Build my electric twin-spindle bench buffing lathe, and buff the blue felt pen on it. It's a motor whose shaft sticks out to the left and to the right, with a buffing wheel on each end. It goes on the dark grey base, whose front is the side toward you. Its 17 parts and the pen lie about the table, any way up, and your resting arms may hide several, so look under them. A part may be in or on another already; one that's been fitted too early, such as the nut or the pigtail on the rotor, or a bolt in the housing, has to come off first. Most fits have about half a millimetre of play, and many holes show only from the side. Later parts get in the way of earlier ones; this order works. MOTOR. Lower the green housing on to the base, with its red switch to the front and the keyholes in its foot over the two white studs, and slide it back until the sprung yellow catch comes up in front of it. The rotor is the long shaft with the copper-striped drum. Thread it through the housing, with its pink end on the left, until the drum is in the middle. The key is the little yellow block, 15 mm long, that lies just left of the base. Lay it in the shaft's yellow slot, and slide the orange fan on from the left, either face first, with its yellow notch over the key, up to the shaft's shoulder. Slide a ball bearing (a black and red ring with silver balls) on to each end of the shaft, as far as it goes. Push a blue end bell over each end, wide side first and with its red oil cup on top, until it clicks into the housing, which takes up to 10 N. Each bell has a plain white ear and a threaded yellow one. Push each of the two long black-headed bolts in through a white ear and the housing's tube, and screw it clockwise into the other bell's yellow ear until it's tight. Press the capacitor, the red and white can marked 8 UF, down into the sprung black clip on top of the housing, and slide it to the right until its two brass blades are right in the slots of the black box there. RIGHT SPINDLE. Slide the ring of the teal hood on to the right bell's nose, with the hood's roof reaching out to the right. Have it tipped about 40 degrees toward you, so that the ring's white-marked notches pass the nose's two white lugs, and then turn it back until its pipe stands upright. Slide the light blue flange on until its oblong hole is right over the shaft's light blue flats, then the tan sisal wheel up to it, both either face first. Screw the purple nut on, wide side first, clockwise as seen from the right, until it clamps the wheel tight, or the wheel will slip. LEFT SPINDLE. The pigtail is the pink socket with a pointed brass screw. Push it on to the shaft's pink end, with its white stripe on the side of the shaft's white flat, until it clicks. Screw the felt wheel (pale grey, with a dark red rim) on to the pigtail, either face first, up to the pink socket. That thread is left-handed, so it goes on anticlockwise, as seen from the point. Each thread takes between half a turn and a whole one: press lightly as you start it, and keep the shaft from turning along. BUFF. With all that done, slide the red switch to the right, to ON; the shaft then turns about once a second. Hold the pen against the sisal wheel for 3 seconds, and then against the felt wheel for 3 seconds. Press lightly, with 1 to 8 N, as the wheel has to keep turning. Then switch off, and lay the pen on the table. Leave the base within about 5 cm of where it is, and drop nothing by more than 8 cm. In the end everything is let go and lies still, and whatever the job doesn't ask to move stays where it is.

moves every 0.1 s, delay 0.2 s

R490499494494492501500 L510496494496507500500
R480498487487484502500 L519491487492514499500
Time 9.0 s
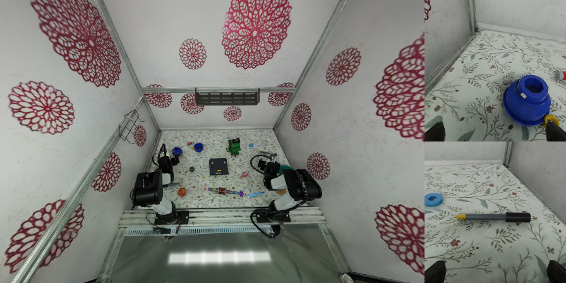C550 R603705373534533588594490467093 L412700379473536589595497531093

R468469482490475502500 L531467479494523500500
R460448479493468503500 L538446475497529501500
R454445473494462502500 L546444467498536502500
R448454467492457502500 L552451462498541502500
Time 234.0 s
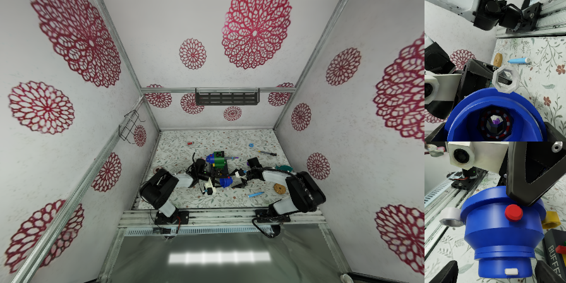C550 R524696327406528479476492597071 L516691325596520481476593474084

R496492504505500502500
R497492503505500502500
R498495502503500501500
R499497501
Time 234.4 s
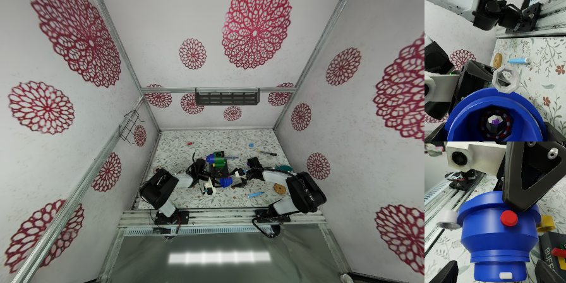C550 R523694328406528480477489597071 L516691325596520481475593474084

hold
hold
hold
R499499500500500500460
R500499500500500500460
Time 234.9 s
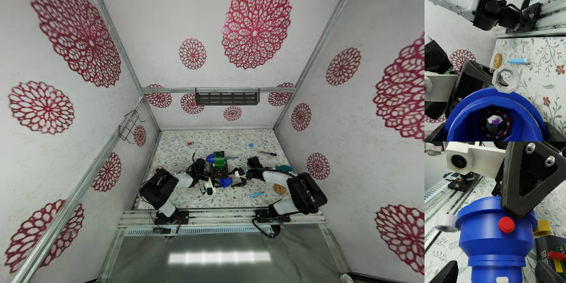C550 R523694328406528481477487596071 L516691325596520481475593474084

R500499500501500500460
R500499500501500500460
R500500500501500500460
R500500500500500500460
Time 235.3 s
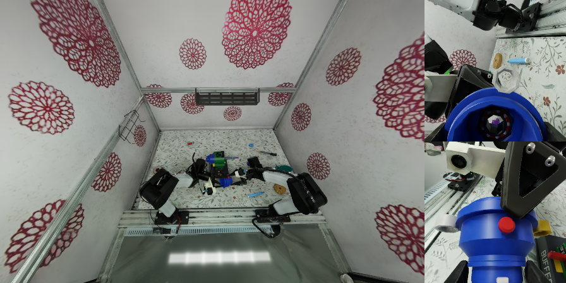C550 R523694328406528481477487596051 L516691325596520481475593474084

hold
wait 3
L501500500500499500514
L501500500500499500510
L501500500500499500510
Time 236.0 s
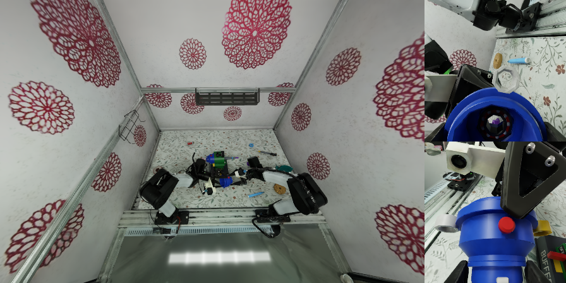C550 R523693328406528481477487596051 L516691325596520481476594474084

hold
hold
hold
L500500500501500500500
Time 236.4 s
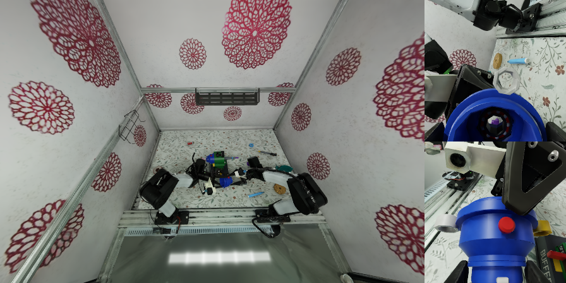C550 R523694328406528481477487596051 L516691325596520481476593474093

L499501498501502500500
L491501496501503500500
L482502493501505500500
R501500497501498501490 L469499493500504501500
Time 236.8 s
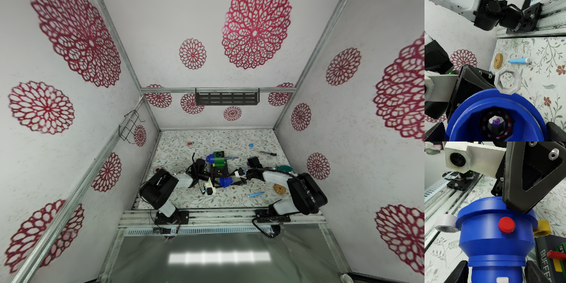C550 R523694328406528481477487596051 L516690325596520481476594475093

R502501494501497501490 L460498493498504501500
R509499496502497501490 L458494498491501503500
R515495499503498500490 L459493502484499504500
R522487512505501499490 L469486509476496505500
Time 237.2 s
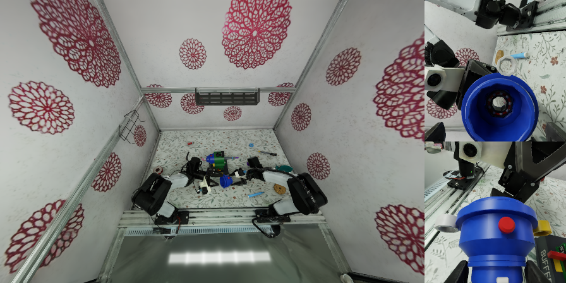C550 R523694327406529480475486596051 L505688327597520484476595477093

R528481524507504498490 L477479514471493506500
R530477537513507497490 L481475519465491506500
R531479544518509495490 L481475525461488507500
R530484545518510493490 L480482530457486507500
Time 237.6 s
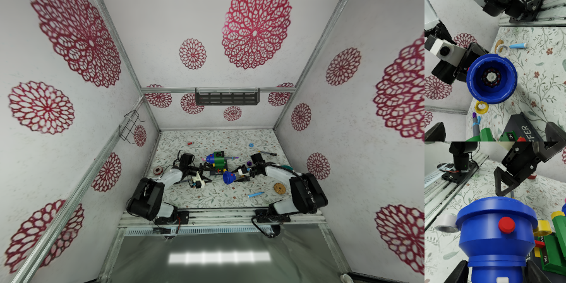C550 R530688336406532489480475595051 L496682334597524491475587458093

R530487545518511492490 L481492531454484507500
R527492531508510491490 L481505531452483508500
R526496519499509491490 L481510532453482509500
R523497501486508492490 L481515536455482509500
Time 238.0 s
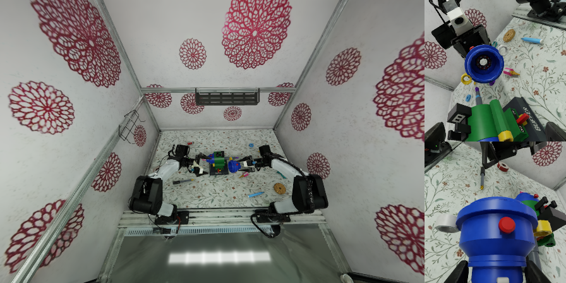C550 R539681350407537507489456589051 L490676346596527499481566427093

R522496490477507493490 L480520538456482509500
R513498473467504495490 L480530537458482509500
R506499460461502497490 L481537536460483508500
R500501451455500499490 L484535528466486507500
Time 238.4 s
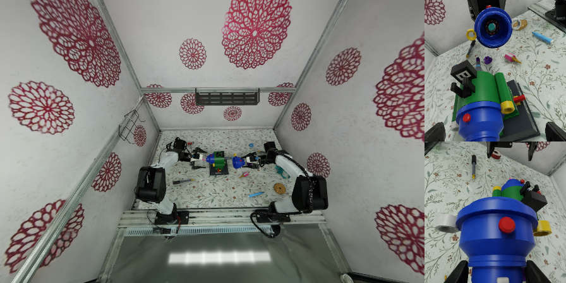C550 R545677351411544509493467594051 L484680360594535505493532406093

R498499448452500500490 L487530524473489505500
R496494452453500501490 L492518513482494503500
R493490454454499501490 L496509506489497502500
R492488463461499502490 L498504501493499501500
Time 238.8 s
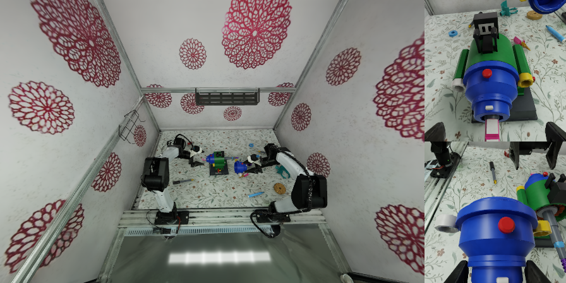C550 R545678339411545492493503600051 L480690368591541506504506400093

R492488471466499503490 L498503500495499500500
R492493487474499503490 L498502500495500500500
R492497500480498503490 L499502500496500500500
R500505517489499502490 L499502501497500500500
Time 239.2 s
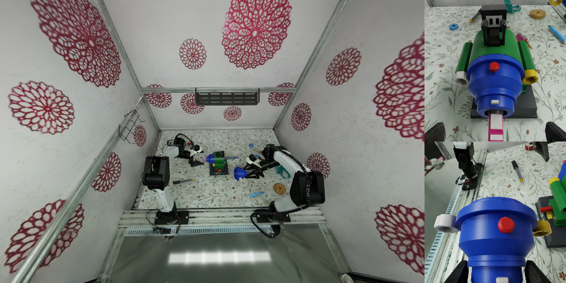C550 R543677330412542477490531594051 L480690368590542506505503400093

R508511529496500501490 L499503500
R521518544507501499490 L499503500
R532523555516501496490
R540528562525501493490
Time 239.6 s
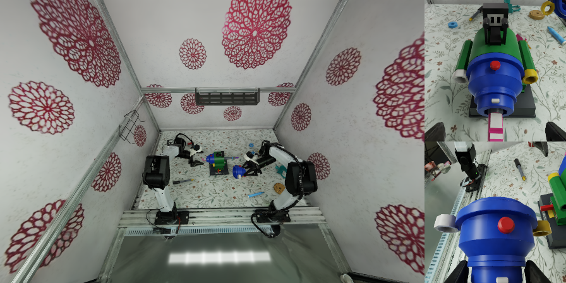C550 R544680340412541475489534593051 L479691368590542505506499400093

R543531564530501492490
R541531558528501492490
R538530553525501492490
R527525541518501493490
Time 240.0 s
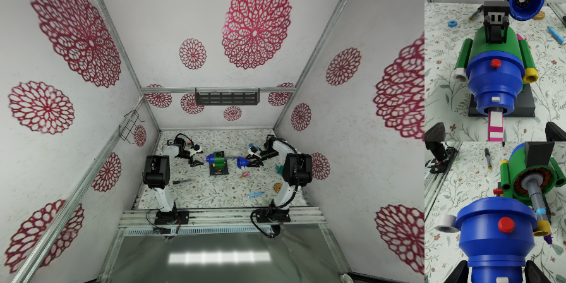C550 R556688361414551492494505600051 L479691368590543505506499400093

R518520532513501495490
R502514517508499497490
R491510508504498498490
R490508501
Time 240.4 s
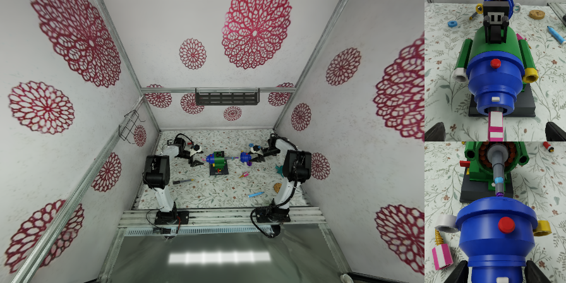C550 R562693372417555504496486599051 L479691368590543505506499400093

R492507497497499499490
R498507495495500499490
R501506495495501499490
R501505494495501500490
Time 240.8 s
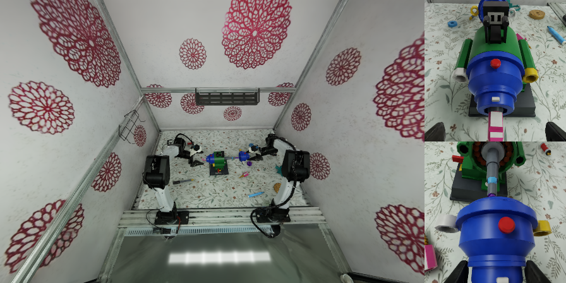C550 R559694374417556505493481598051 L479691368590543505506499400093

R501505494495501500490
R501505494495501500490
R501503495496501500490
R501502496497500500490
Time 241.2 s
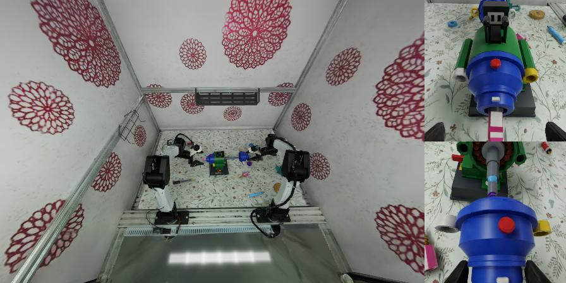C550 R559695374418556505494483598051 L479691368590543505506499400093

R501502497
R501501498
hold
hold
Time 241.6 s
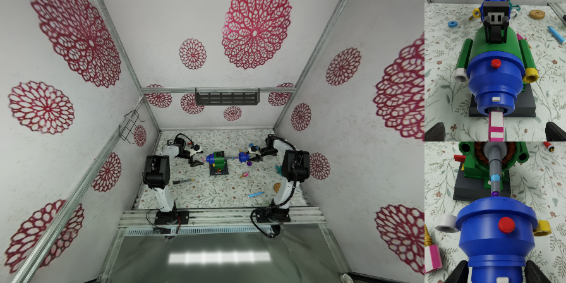C550 R559695373418557503494485599051 L479691368590542505506500400093

hold
hold
hold
hold
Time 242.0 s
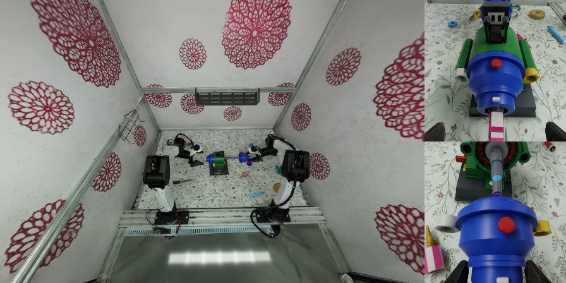C550 R559695372418557503494486599051 L479691368590542505506500400093

hold
hold
hold
L509503501499499500476
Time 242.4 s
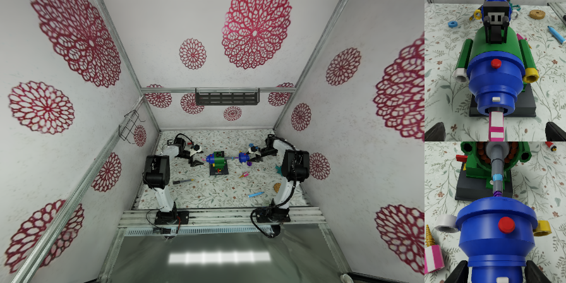C550 R559695372418557502493486599051 L479691368590542505506500400093

L518506502499499500476
L522510501499499500486
L524513497
L518513497
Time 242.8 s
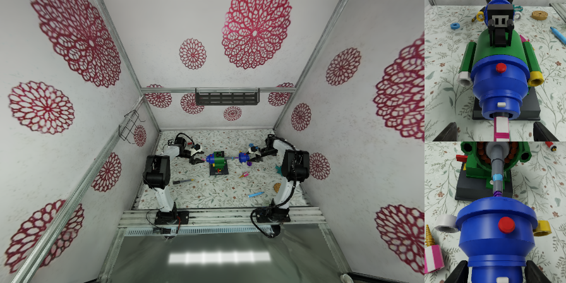C550 R559695372418557502493486599051 L483691369591541505505501400069

L513512499499499501500
L507509500
L503508500
L501509498499499502500
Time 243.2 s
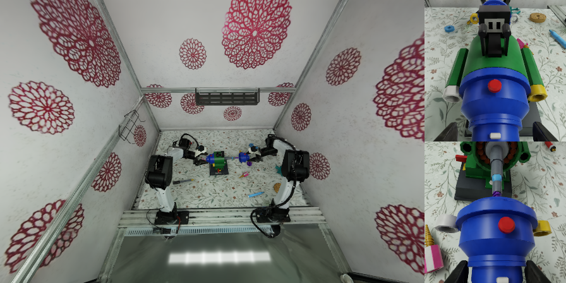C550 R559695373418557503493486599051 L488693369591540504504501400069

L501509497498499503500
L501509497498499503500
L500508497498499502500
L500506498
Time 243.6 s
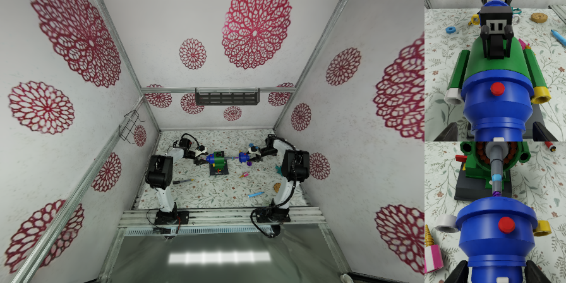C550 R559695373418557503493486599051 L488694369591541505505501400069

L499503499
hold
hold
hold
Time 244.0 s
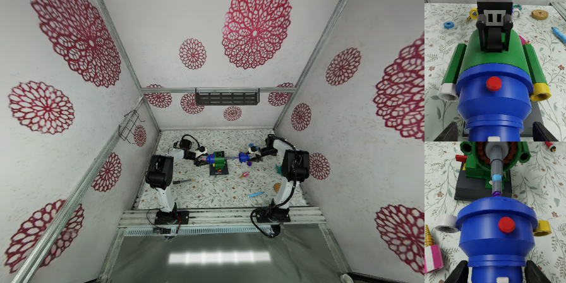C550 R559695373418557503493486599051 L488695368591542505506500400069

L500499500500500500460
L500499500500500500460
L500499500500500500460
L500499500500500500460
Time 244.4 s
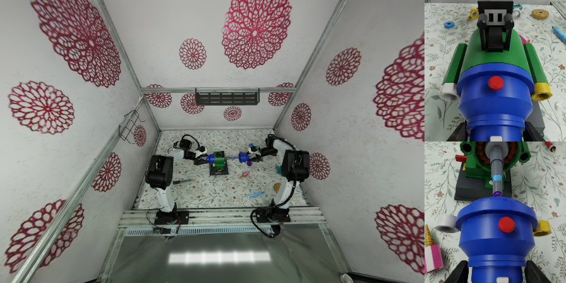C550 R559695373418557503493486599051 L488695368591542505506500400051

L500499500500500500460
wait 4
R493501501499501500490
R485501502498501501490
R481501502
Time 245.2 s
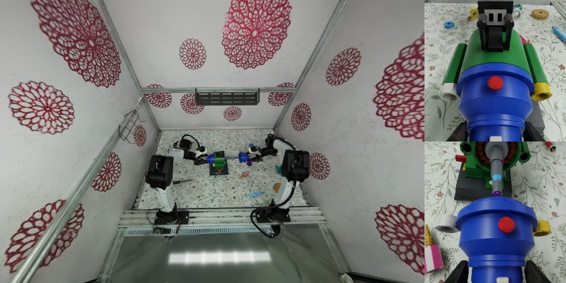C550 R559695373418557503494486599051 L488695368591542505506500400052

R476501499
R476500497
R477498497
R478494499
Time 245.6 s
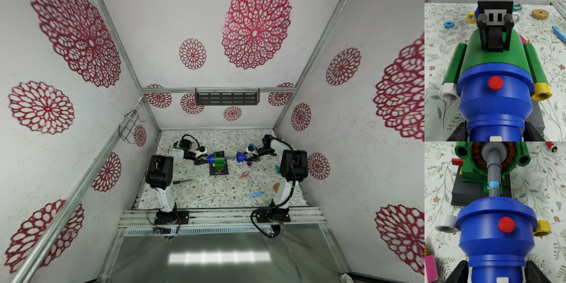C550 R553697373418557501493489599051 L488695368591542505506500400052

R478491500503502501490
R478489500504501501490
R478489499505501501490
R475489497505499502490
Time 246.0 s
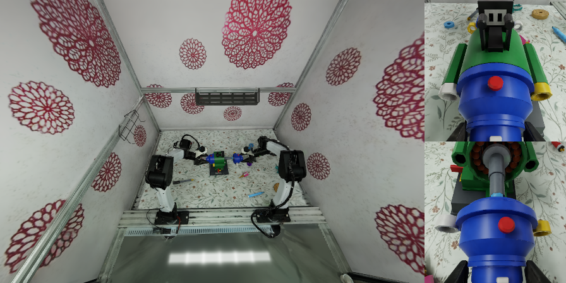C550 R548698373418558501495491599051 L488695368591542505506500400052

R471490494505497503490
R472490494505496504490
R472490494504495505490
R472491494505494505490
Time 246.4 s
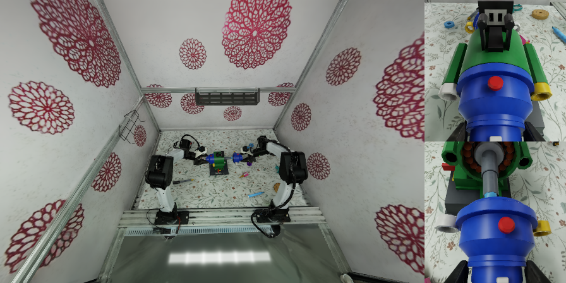C550 R548698373420560505499491600051 L488695368591542505506500400052

R472490493505493506490
R472490493505493506490
R472490493505493506490
R472490493505493506490
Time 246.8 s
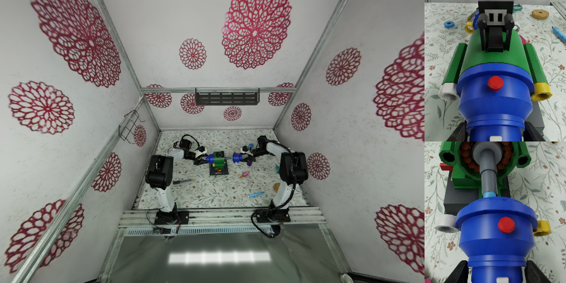C550 R548698373421561505500492600051 L488695368591542505506499400052

R472490493505493506490
R472490493506492506490
R472490493506492506490
R472490493506492506490
R472490493506492506490
R472490493506492506490
R500500500500500500490
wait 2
R498499500
R498499500
R498499500
R504499500
R509499499502498501490
R513497498503497502490
R514495497504495503490
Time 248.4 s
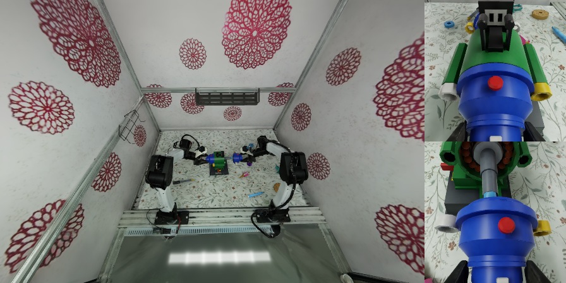C550 R548698373421561504499492600051 L488695368591542505506500400052

R514491498505495504490
R511488498505495506490
R505489497503496506490
R502492497501498505490
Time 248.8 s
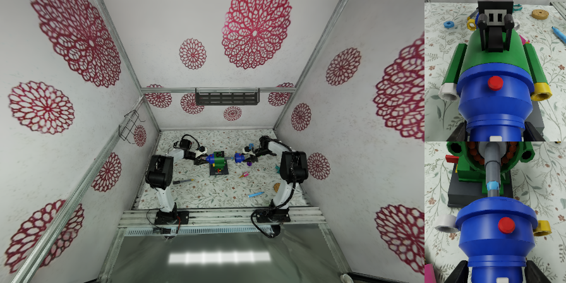C550 R552697373421561504494487599051 L488695368590542505506500400052

R500494497500499505490
R500495498500500504490
R500495499500500504490
R500495499500500504490
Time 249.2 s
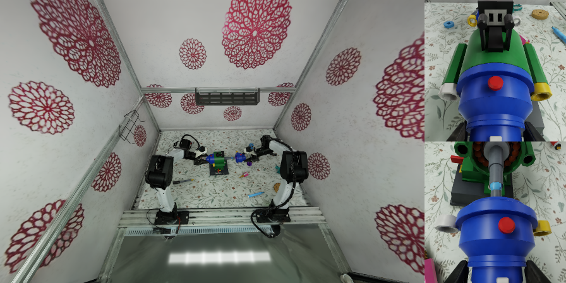C550 R553696373420560502492485599051 L488695368590542505506500400052

R500496500500501504490
R500497500
hold
hold
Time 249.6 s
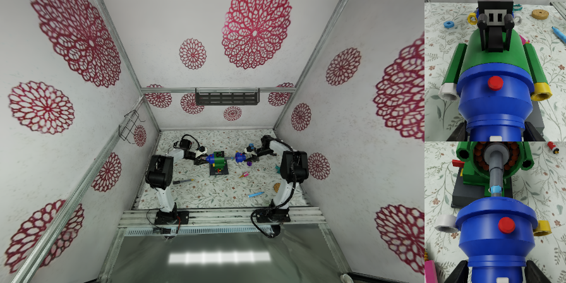C550 R553695373418557503493485599051 L488695368590542505506500400052

hold
hold
hold
R495502499498500499490
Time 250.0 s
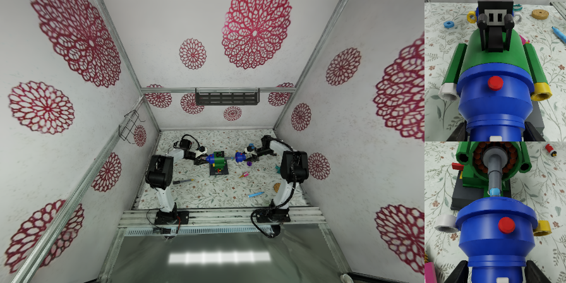C550 R553695373417556503493485599051 L488695368590542505506500400052

R489503498497501499490
R484503498497501499490
R480502498
R478499499
R479496500
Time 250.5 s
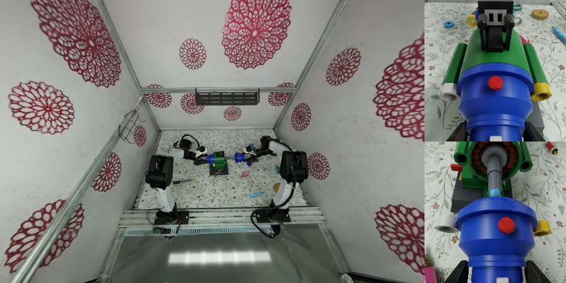C550 R550697372417556502494489599051 L488695368590542505506500400052

R481494501503500499490
R481493501504500499490
R478493498504498498490
R475493497505496499490
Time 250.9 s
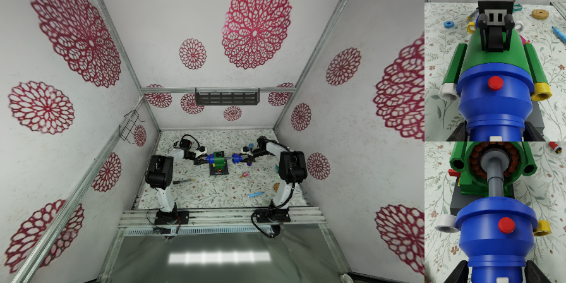C550 R547698372417556502497492600051 L488695368590542505506500400052

R475493497505495499490
R476493497506495500490
R476493497506494501490
R476493497506494501490
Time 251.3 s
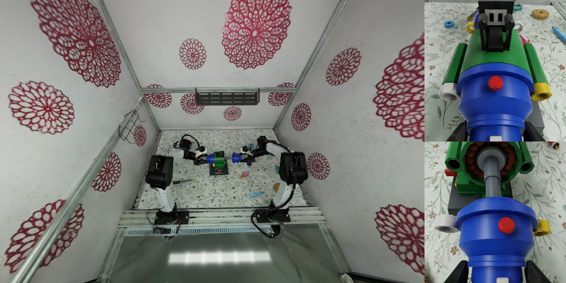C550 R547697372419558504499493600051 L488695368590542505506500400052

R476493497506493501490
R476494497506493501490
R476493497506493501490
R476493497506493501490
R476493497506493501490
R476493497506493501490
R476493497506493501490
R476493497506493501490
R476493497506493501490
R500500500500500500490
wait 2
R498500499
R503500499
R509500499502498500490
R513499498503497500490
R514498499504496500490
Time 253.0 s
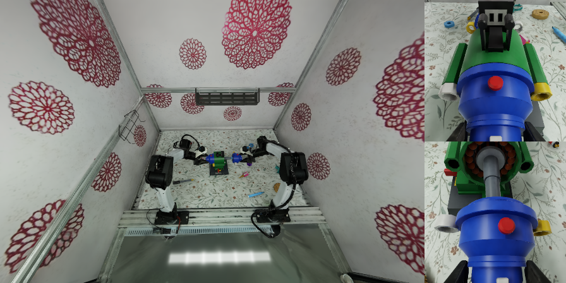C550 R547697372419558504499492600051 L488695368590542505506500400052

R513494502505495500490
R509491504506495501490
R505491503505496501490
R503494501503497500490
